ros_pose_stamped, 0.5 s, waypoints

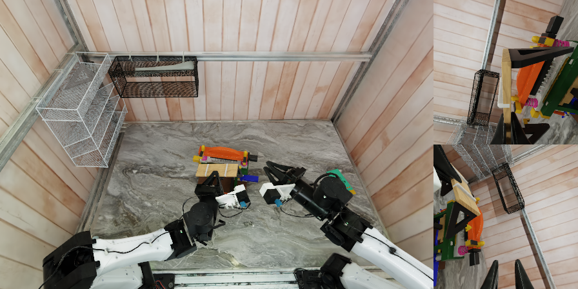R 255 -94 312, 75 66 -2, 28 -28 92, 19. L 264 63 258, 98 -22 1, -5 -28 -96, 6. Camera -123 71 887, 63 -2 -78, -2 -100 0
right_pose: {position: {x: 0.2548, y: -0.0944, z: 0.3116}, orientation: {x: 0.418, y: 0.580, z: 0.682, w: 0.153}}
right_gripper: {position: 0.0188}
left_pose: {position: {x: 0.2638, y: 0.0634, z: 0.2581}, orientation: {x: -0.515, y: 0.481, z: -0.611, w: 0.361}}
left_gripper: {position: 0.0059}

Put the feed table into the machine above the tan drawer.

right_pose: {position: {x: 0.2548, y: -0.0945, z: 0.3123}, orientation: {x: 0.420, y: 0.577, z: 0.683, w: 0.156}}
right_gripper: {position: 0.0192}
left_pose: {position: {x: 0.2828, y: 0.0504, z: 0.1558}, orientation: {x: -0.456, y: 0.541, z: -0.544, w: 0.451}}
left_gripper: {position: 0.0000}
